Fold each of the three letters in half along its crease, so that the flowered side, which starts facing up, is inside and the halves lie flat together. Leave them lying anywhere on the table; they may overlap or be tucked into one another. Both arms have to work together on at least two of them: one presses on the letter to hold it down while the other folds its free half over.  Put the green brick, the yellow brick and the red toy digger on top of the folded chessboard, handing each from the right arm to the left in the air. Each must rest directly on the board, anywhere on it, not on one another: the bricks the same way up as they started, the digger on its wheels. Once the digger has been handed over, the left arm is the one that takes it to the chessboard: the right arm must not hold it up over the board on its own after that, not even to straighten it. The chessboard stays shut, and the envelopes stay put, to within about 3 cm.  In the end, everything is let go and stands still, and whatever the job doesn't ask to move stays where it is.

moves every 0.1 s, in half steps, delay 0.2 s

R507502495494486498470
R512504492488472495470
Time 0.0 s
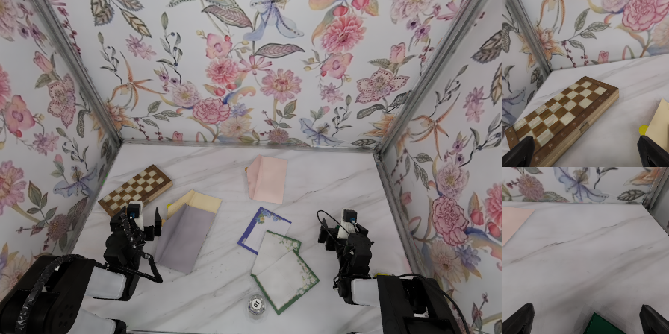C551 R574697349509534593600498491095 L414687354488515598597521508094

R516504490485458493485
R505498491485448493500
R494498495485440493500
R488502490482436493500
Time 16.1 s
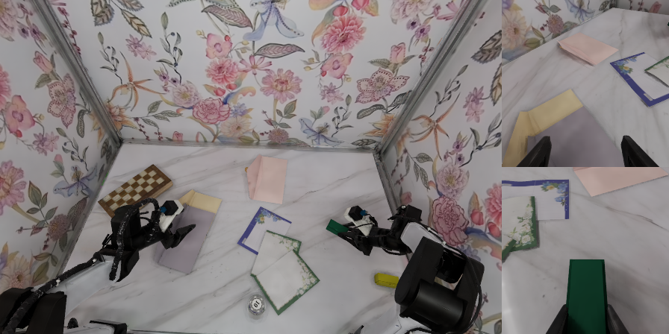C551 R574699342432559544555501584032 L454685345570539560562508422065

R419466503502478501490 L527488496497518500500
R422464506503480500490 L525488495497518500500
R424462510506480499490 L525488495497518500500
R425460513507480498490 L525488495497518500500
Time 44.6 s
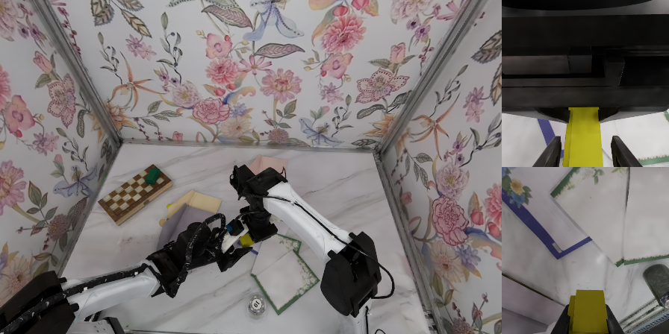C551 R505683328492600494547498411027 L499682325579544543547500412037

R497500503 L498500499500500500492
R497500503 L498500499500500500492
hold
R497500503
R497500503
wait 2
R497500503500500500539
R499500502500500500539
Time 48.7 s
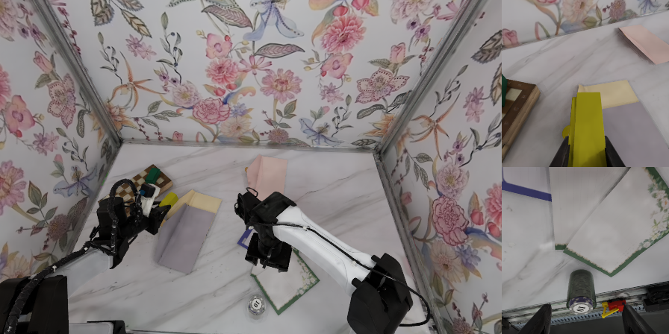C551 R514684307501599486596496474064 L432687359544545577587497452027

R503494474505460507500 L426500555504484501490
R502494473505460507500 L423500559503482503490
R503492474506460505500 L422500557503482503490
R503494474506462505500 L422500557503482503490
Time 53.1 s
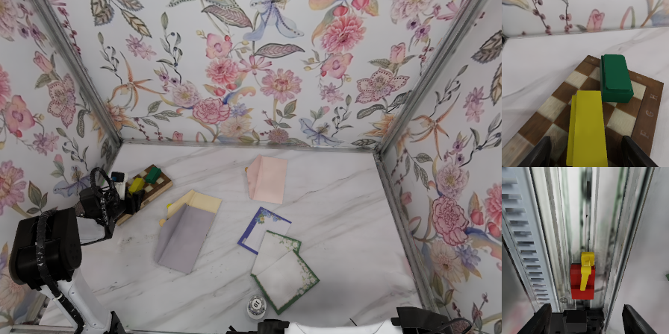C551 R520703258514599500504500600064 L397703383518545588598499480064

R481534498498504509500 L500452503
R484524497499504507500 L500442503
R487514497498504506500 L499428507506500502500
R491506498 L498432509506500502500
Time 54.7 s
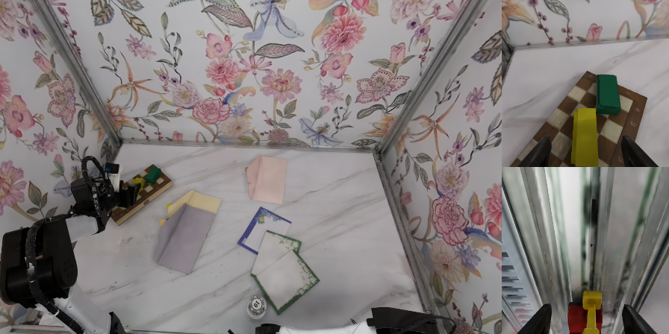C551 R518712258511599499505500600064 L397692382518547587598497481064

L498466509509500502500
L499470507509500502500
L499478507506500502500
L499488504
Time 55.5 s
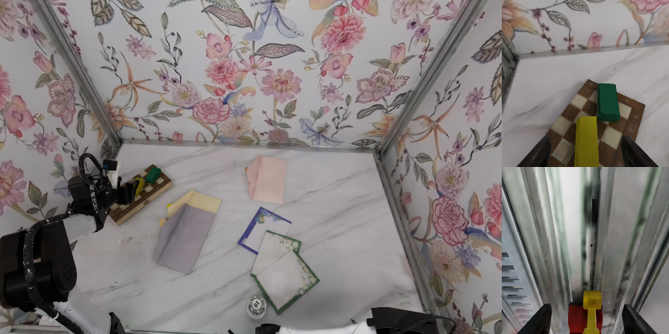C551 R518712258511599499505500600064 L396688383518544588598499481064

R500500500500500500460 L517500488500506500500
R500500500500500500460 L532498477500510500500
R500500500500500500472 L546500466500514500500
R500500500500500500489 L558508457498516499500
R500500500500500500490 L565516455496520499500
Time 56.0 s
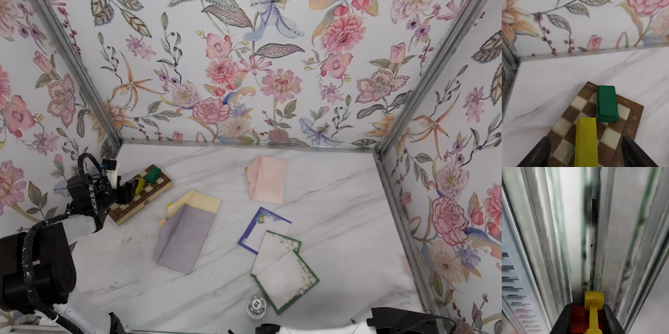C551 R518712258511599499505500600028 L396687383518543588598500481064

R500500500500500500490 L564518457496520499500
R500470500 L560514459497520500500
R500440500 L558516457496520499500
R499432502 L548518464496516499500
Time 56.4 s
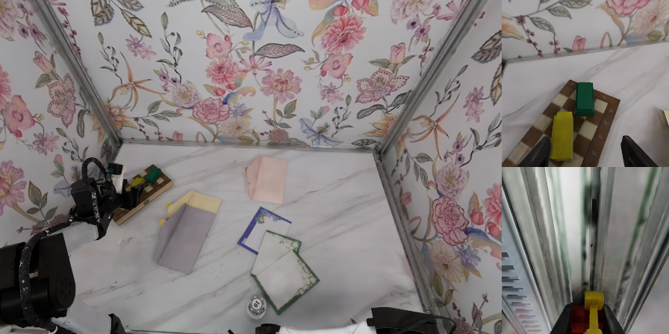C551 R518712258511599499505500600027 L405685377524542587597499474064

R498420509500506503490 L549520463494516501500
R509420518501512498490 L553522458494518501500
R515434536500528497490 L561522452494520501500
R517448548500540497490 L563522448493520499500
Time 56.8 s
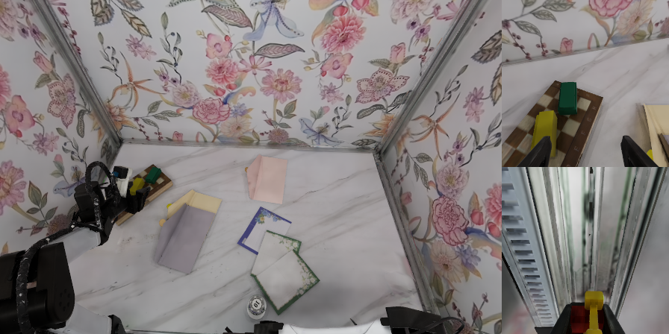C551 R517703258510599499506501600027 L411684373529541586595500468064

R521464556500548497490 L562522450493520499500
R517470558501550498490 L562524450493520499500
R511472559502550501490 L560526449490520500500
R507472560500550503490 L560528449490520500500
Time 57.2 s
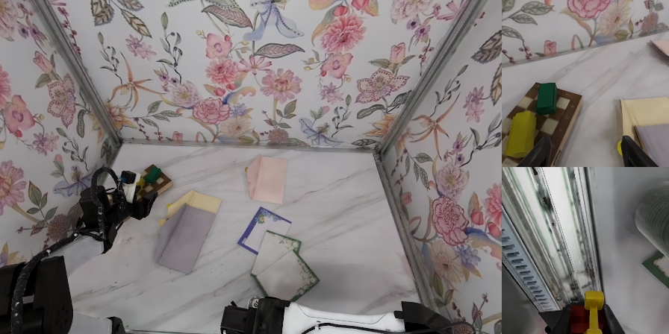C551 R518698265512599497524500597027 L418682369534541585593501462064

R507474560500550503490 L559528447490520500500
R506476559500550500490 L559528447490520500500
R506478559500550500490 L559530447490520500500
R506480559500552500490 L559528447490520500500
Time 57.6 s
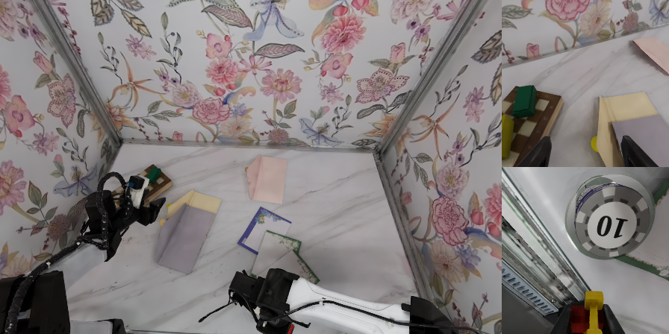C551 R520695277510599494552500585027 L427682363542540582589501454064

R506478559500552500490 L557528446490520500500
R506478559500552500490 L556528448489520501500
R503480557500552500490 L555530446489520501500
R501480555500554500490 L555530446489518501500
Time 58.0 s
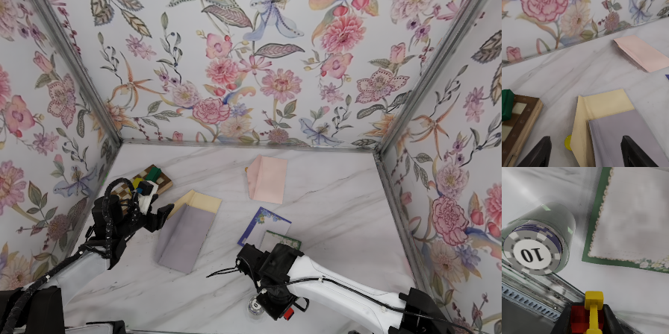C551 R521693285508599492571500570027 L434681358547540578585501448064

R498480550500554500490 L553534445489518501500
R495480550500554500490 L552532447490518502500
R493482546500554500490 L549532450490516502500
R492482545500556500490 L549532450490514502500
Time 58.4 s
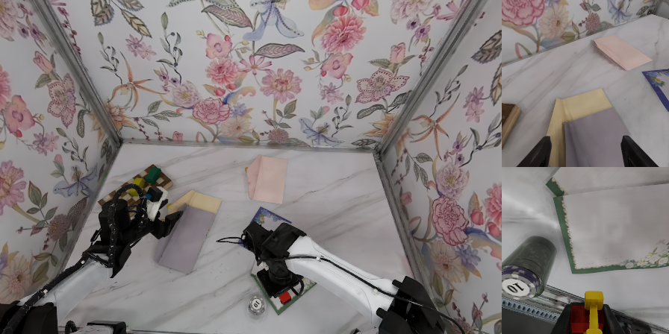C551 R521691296506599490589499545027 L444680351555540573579501439064

R488482542500556500490 L546532450487514503500
R485482540500558500490 L545532452487512503500
R482482537500558500490 L542532452487512503500
R482484534500558500490 L542536452487512503500
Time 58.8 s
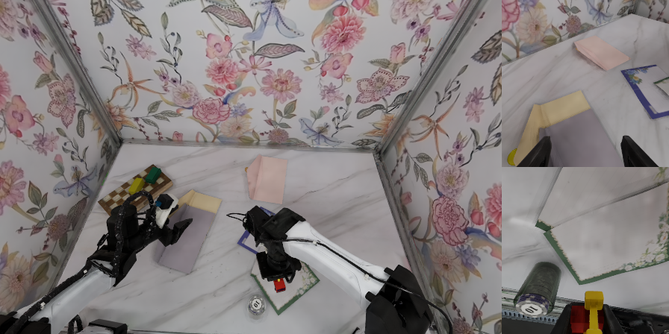C551 R520689303503599490598499520027 L452679345562539568573502432064

R482484534498558499490 L542536452487512503500
R479484535498560499490 L541534453487512503500
R479486535498560499490 L541532453488510505500
R480486533500560500490 L541532453488510505500
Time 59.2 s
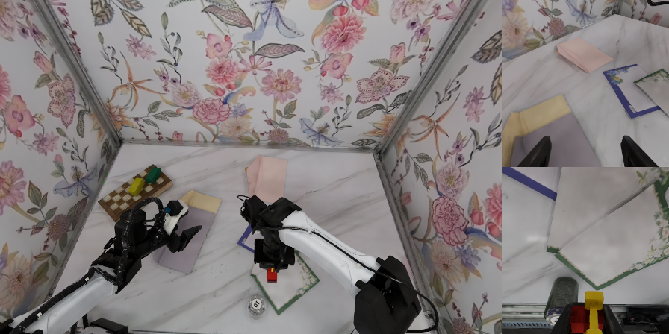C551 R516688309500599489600499493027 L460679340567539563568502426064

R480486533500560500490 L540532455488510505500
R482484534498560499490 L537534455488510505500
R481484536498560499490 L536534457488510505500
R481486536498562499490 L538534457491510505500
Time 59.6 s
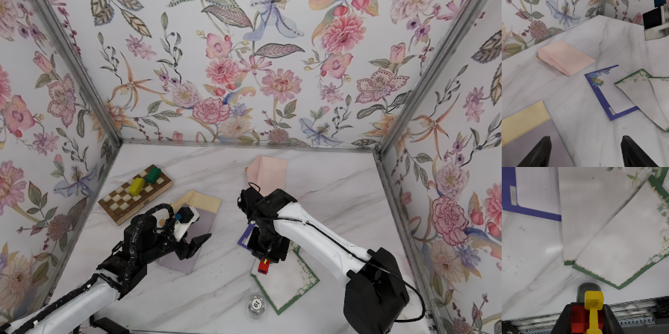C551 R512687314496599490594500465027 L468678334572539557562502421064

R482488534500562497490 L538532457491510505500
R482488534500562497490 L538532457491510505500
R490490525500544497490 L521530471491506505500
R492490522498542499490 L520528475493504505500
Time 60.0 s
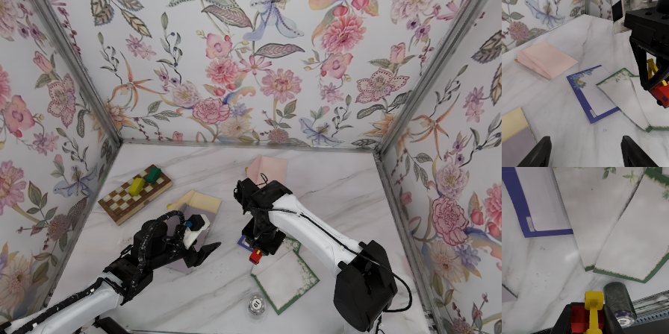C551 R508686320494599491580500440027 L476678327576540551555501417064

R493490521498538499490 L519528477493504505500
R491488524498538499490 L523526475493506505500
R496492517500528497490 L515526481493504505500
R499492514500526497490 L513524487493504505500
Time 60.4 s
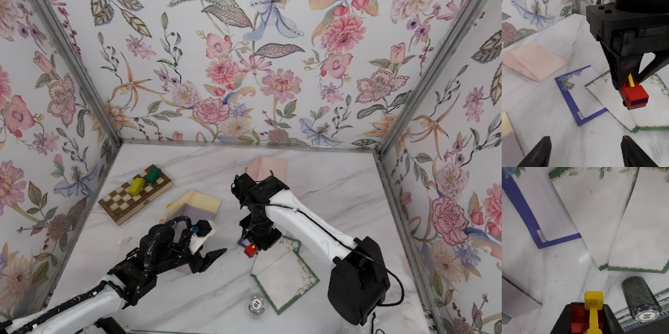C551 R506685323492599492567500426027 L481679323578541548552501415064

R501494511500522497490 L512524489496502505500
R497492516500522497490 L516522487496504505500
R497492516500522497490 L516518487496504505500
R497494516500522497490 L515518489496504505500
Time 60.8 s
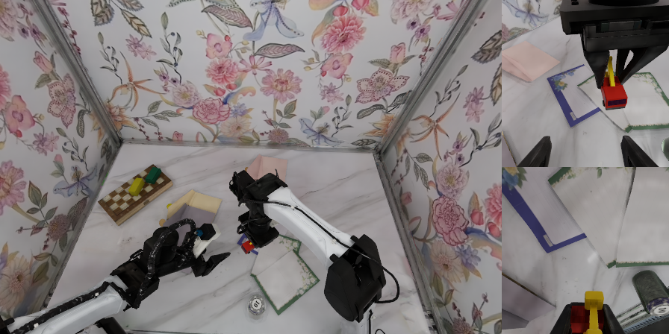C551 R504684325491599493558499418027 L483680321579542545550500413064

R500494516500522497490 L516516490
R503494513500516497490 L514514493
R504494508500510497490 L508512496
R506496505500506497490 L504510501
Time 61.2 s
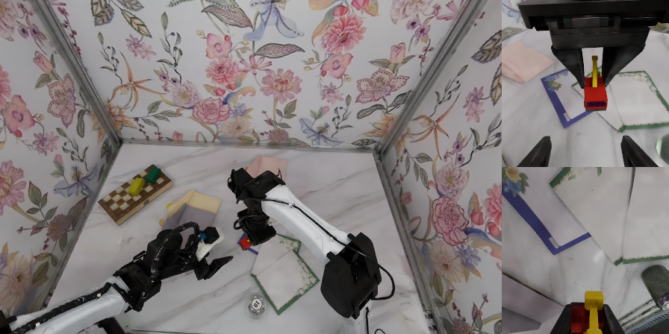C551 R503684327491599494550499414027 L485680319579543543548500412064

R506496505 L503510503
R506496505 L504510501
R506496505 L504510501
R505496504 L504508501
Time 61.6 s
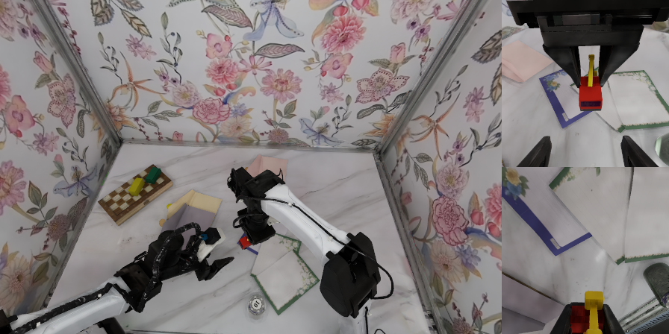C551 R503684327491599494548499412027 L485681319579543543548500412064

R505498504 L502506501
R503500503
hold
hold
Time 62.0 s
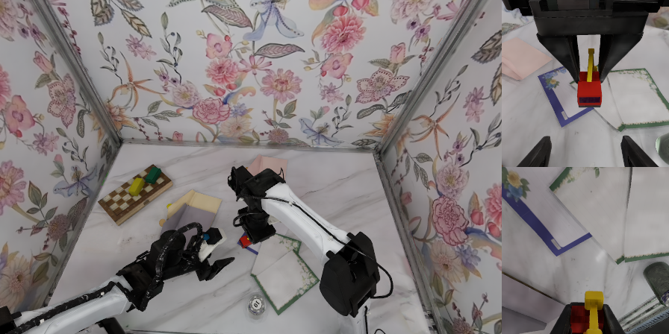C551 R503683327491599494547499412027 L486682319579544543548500412064

hold
hold
hold
L519502508
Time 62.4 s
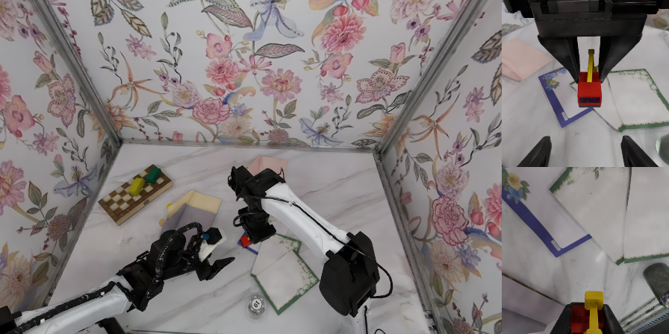C551 R503683328492599494547498412027 L486682319579544543548500412064

L535504514
L543502517
L530494514
L523490513
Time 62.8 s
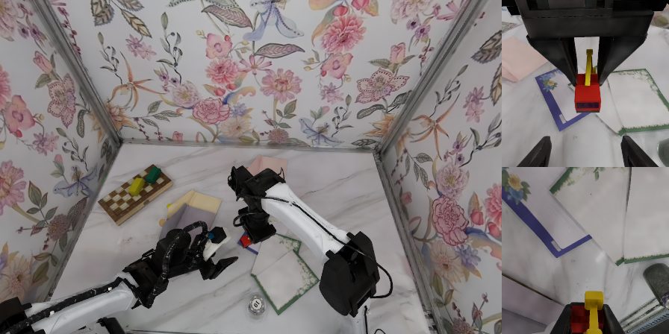C551 R504683328492599494547498412027 L489683320579546542547499412064

L521492512
L524496512
L521500509
L518498510
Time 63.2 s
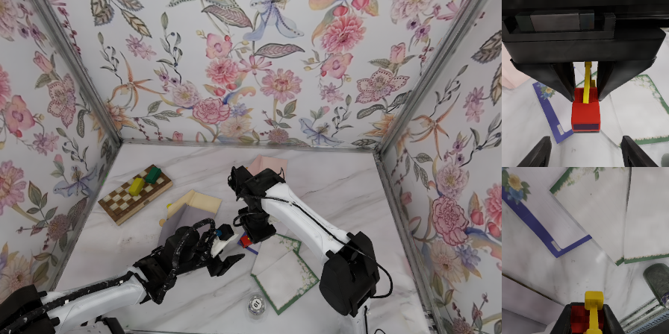C551 R504683328492599494547498412027 L493683322579545542547500412064

L518496510
L518496510
L515498507
L509498505
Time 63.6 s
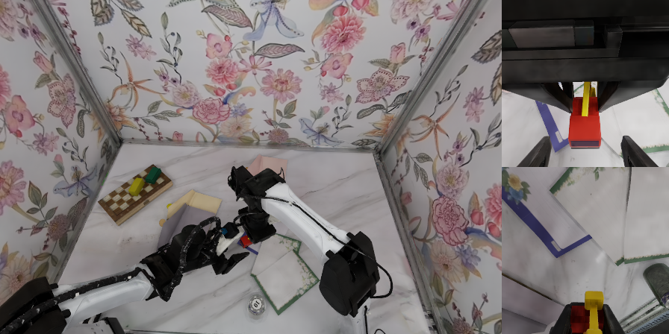C551 R504683328492599494547498412027 L496683323579545542548500412064

hold
hold
hold
hold
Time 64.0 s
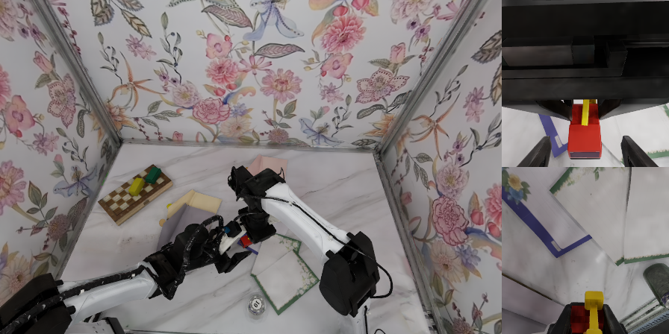C551 R504683328492599494547498412027 L498683324579544543548500412064

hold
L500500500500500500460
L500500500500502500460
L500500500500502500470
L501500498500502500489
L501500498498502499490
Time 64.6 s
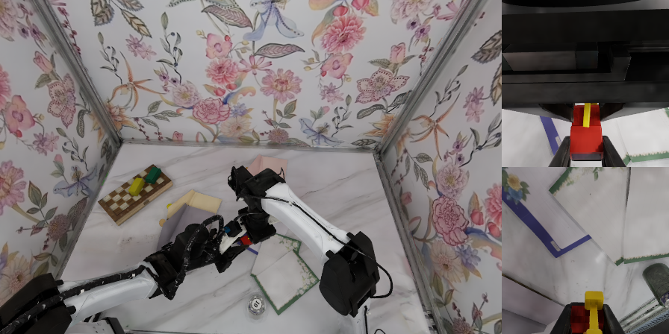C551 R504683328492599494547498412027 L498683324579544543548500412028

L501500498498502499490
hold
L501500496
L501500496
L501500496
L502500494
L501500496
L501500496
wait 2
R500500500500500500538
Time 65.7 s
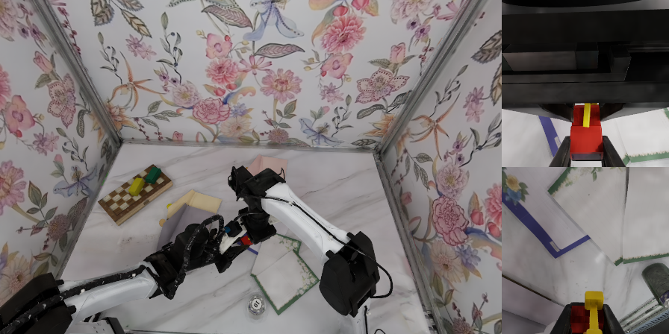C551 R504683327492599493547498412027 L498683324579544543548500412027

R500500500500500500538
R500500500500500500524
L495502506
R503500497 L494502508503494503490
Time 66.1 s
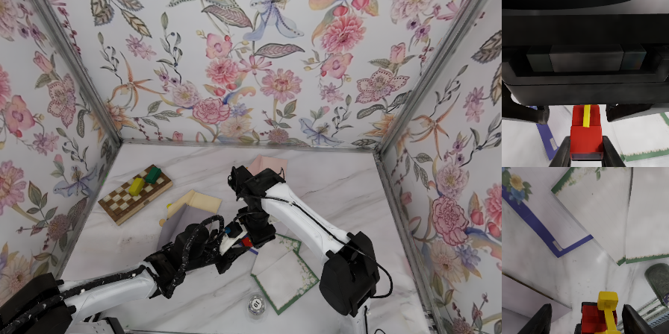C551 R503683328492599494547499412064 L499682323581544540545498411027

R503500497 L495502509503494503490
R503500497 L495502506503494503490
R503500497 L495502506
R525484508 L468502495
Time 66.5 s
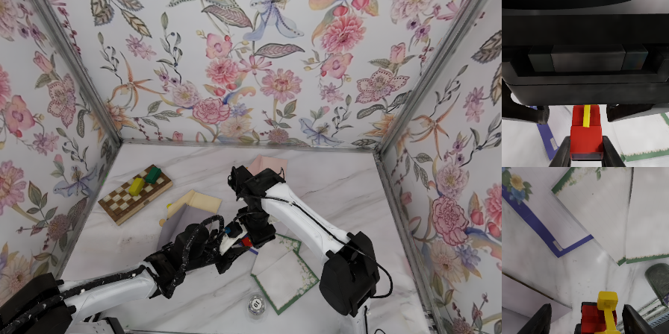C551 R503683328491599494547499412064 L498682323580544541546498411027

R546468520500498500500 L443502481
R554468519502490501500 L418504489500490500490
R548474511503480503500 L410506506500486500490
R534486494503470505500 L413514521497482503490
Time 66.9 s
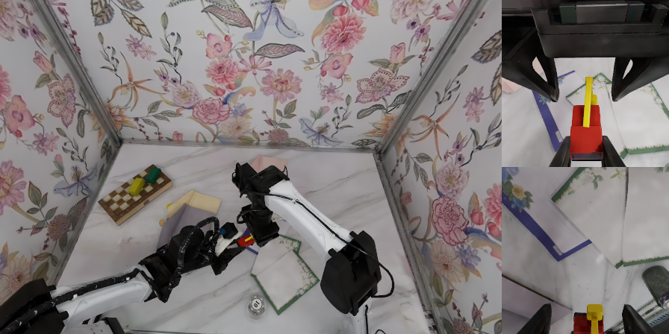C551 R507682330492599494546498411064 L494682323579543544549500413027

R527490486505464507500 L416524524495482506490
R524490483506462508500 L417524522493484505490
R520488491508462512500 L418522521495484503490
R518488494510460513500 L418522521495484503490
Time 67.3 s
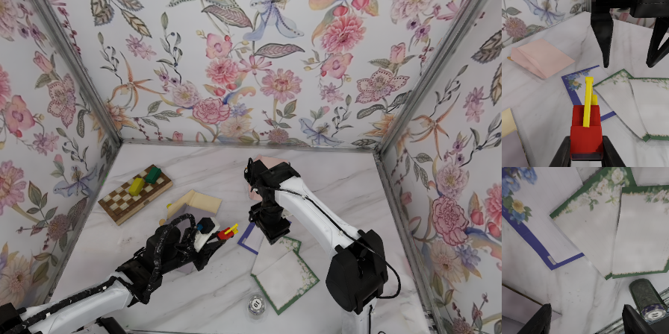C551 R513683330493599491556497417064 L479681328573541555560500420027

R518490494510460513500 L422522519495486503490
R515492494511460515500 L422522519495486503490
R515492494511460515500 L422522519495486503490
R515492494511460515500 L424522517494486501490
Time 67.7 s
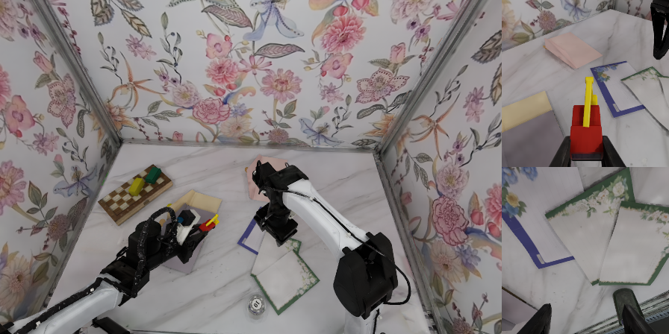C551 R518684329492599490569499428064 L465682335564542564570500429027

R514492496513460513500 L426522517494486501490
R515492497513460513500 L428522518494486501490
R515494497513460513500 L429520520494486501490
R517494496511460515500 L428522521494486501490
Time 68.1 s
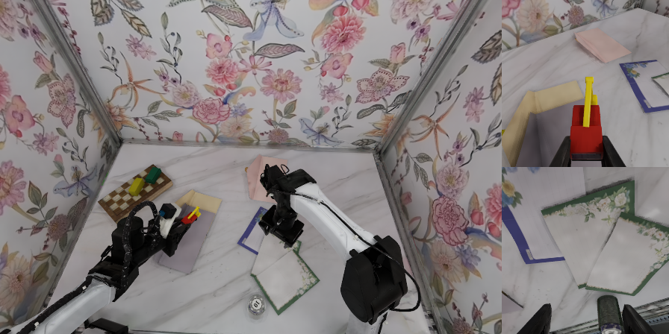C551 R521686327490599490581502441064 L451683341555542572579500439027

R515494494511460515500 L430520522496486499490
R514492496511460515500 L430514525497486500490
R514492496511460515500 L432506529500486500490
R514494496511460515500 L431500534503486500490
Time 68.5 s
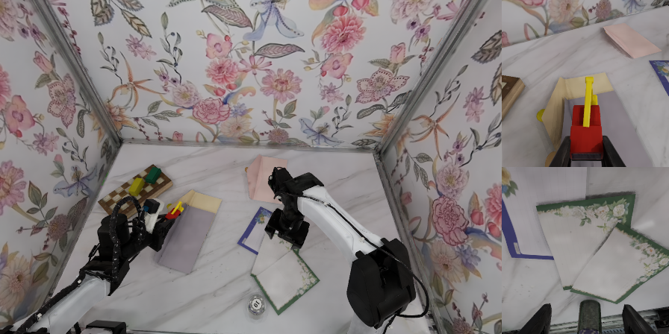C551 R525688326488599489589506456064 L438686345545544577587499450027

R515496494511460515500 L430494538506486499490
R514496493511460515500 L429490542506486499490
R512494495513460513500 L429490542506486499490
R514494496513460513500 L429488542507484501490
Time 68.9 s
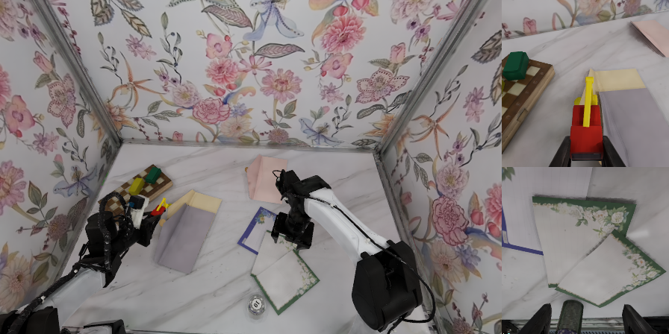C551 R529689325487598488595510472064 L425689350535546581592498461027

R514494496511460515500 L427490541507484501490
R515496494511460515500 L426492540506484499490
R514496493511460515500 L423492543506482499490
R512496495511460515500 L423492543506482499490
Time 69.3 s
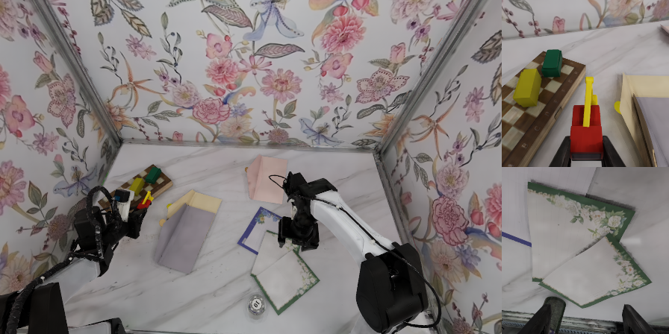C551 R533691324486598487598513489064 L412689356525546585596498473027

R512494495511460515500 L423494543506482499490
R512496495511460515500 L419496542504480501490
R514496493511460515500 L413496542503476500490
R518500491513454516500 L416508539503476500490
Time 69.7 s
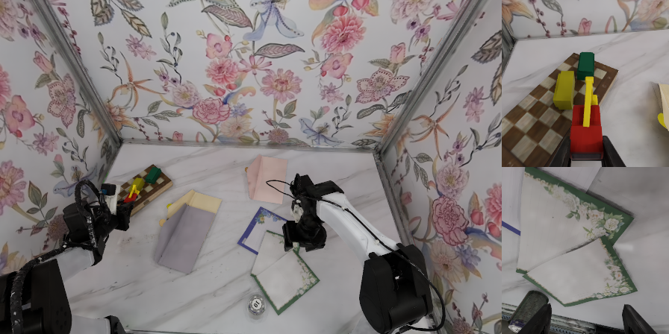C551 R536693323484598486598517506064 L400690362516545588599499483027

R518500491513452516500 L424518536503478500490
R512496495511460515500 L446520525501484498490
R508496496511460515500 L467528515501490498490
R507496495511464515500 L483526512503496500490
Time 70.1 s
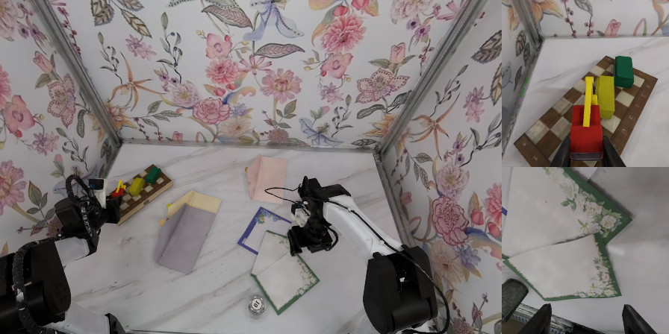C551 R541695321484597484595520524064 L388692368505545589600500494027

R509498492510466513500 L488530508
R506494492510470513500 L490532502
R500490497510478513500 L493522499
R498490499508480512500 L494520498
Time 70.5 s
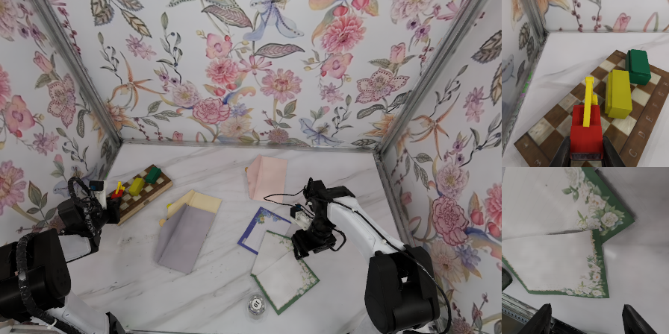C551 R543696320483597482590522538064 L386697370503545589600500496027

R500492497508482512500 L497524495
R501494496508482512500 L498532490
R501494493507482511500 L499536489
R499492494508480512500 L499536489
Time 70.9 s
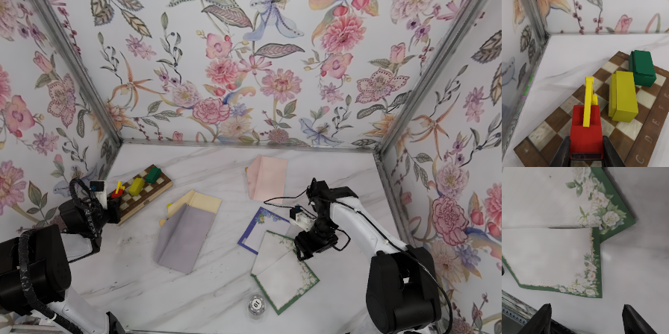C551 R545697320483597482585524547064 L385698371503543590600501496027

R497492497508482512500 L498532490
R495490496507488511500 L498524490
R493490499506492508500 L498518490
R491488498506496508500 L498516490
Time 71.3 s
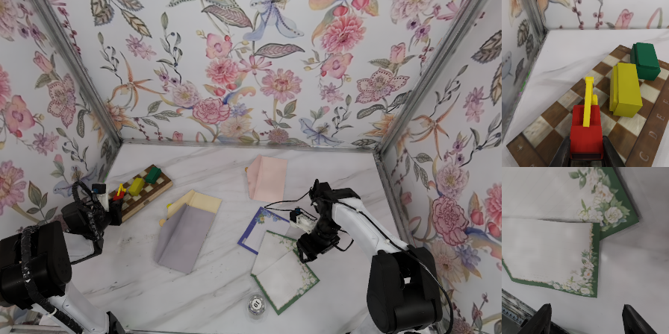C551 R547698320483597481580525554064 L385701371503543590600501496027

R491488498506498508500 L498518490
R491488498506498508500 L498518490
R491488498506498508500 L499518492
R491490498505498507500 L502510494
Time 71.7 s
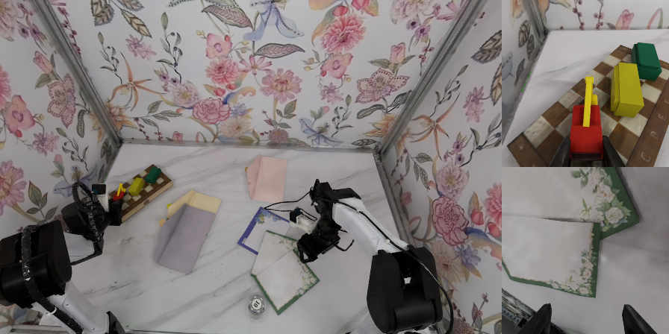C551 R547698319482597482579525555064 L385702370503543590600501497027

R493494499503500505500 L503504497
R496500499
hold
hold
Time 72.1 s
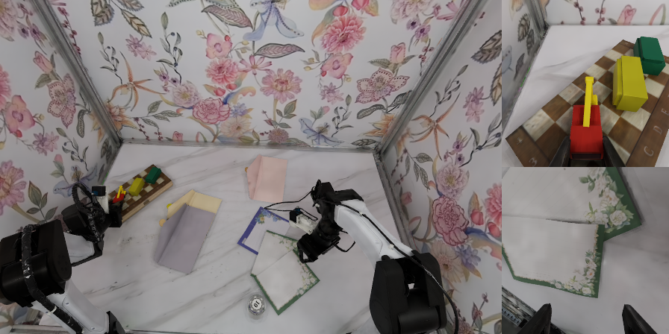C551 R546696319480597484578526557064 L384703370502544590600500497027

hold
hold
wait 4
R502502501498500499491 L501502498500500500531
R502504501498500499491 L501502498500500500531
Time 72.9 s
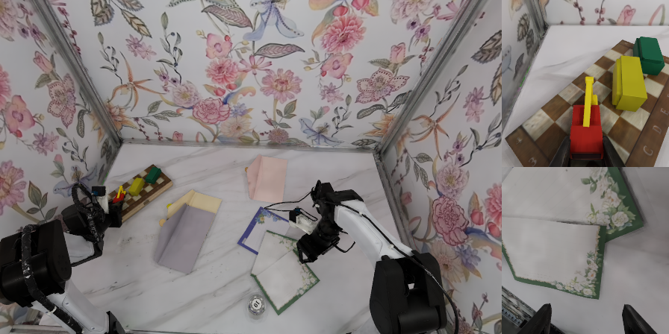C551 R546696319479596484578526557064 L384703370503544590600500497027

R502504501498500499495 L500500500500500500521
R502506501 L499498504
R502508501 L499468504
R502510501 L499438504
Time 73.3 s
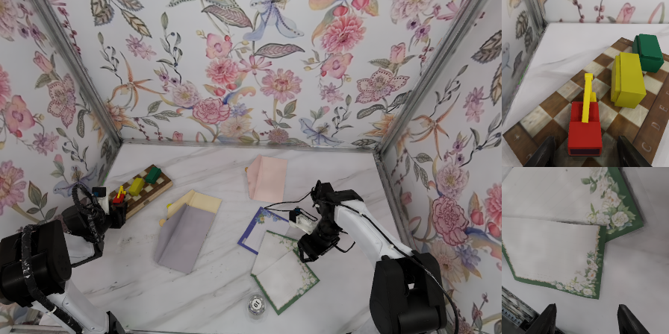C551 R546696319479596484578526557056 L385704369503545589600499497057

R500512500 L498408506
R500512500 L495382512506500502500
R502510501 L497412510
R502510501 L517444496495502496500
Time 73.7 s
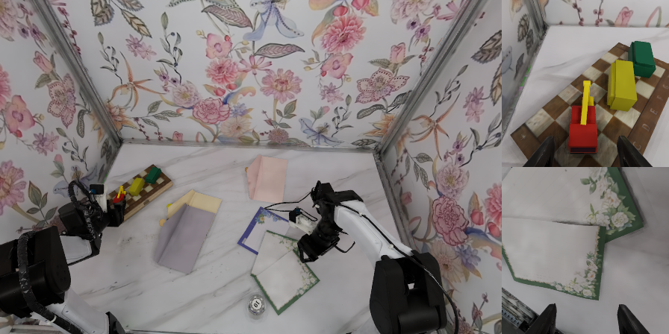C551 R546697319479596484578526557056 L385700368503546589600498497057

R500510500 L535466482487504494500
R501512498 L560476474481510492500
R501512498 L578474471481514492500
R501510498 L565484478485510493500
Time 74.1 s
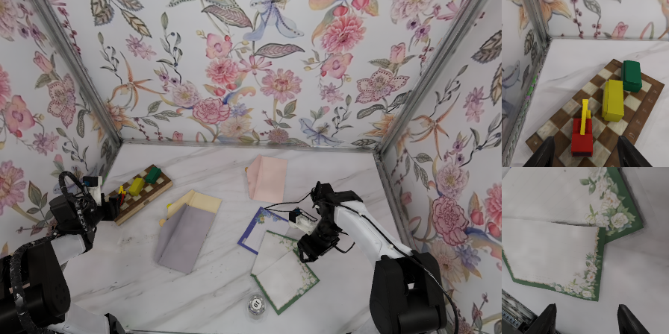C551 R545697319479597485578526557056 L387689368504546588600497497057

R502510501 L564494475481510492500
R502510501 L567500469479510491500
R500512500 L579500464476512491500
R501512498 L583494462478512492500
